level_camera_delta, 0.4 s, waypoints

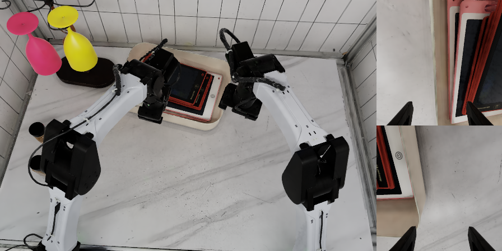R 152 757 406, -4 99 11, 93 8 -35, 61. L -85 788 426, 2 98 19, 26 -19 95, 62. Camera 877, 1 90 43, 100 -1 0

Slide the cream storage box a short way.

R500500500500500500499 L506515498493500500499
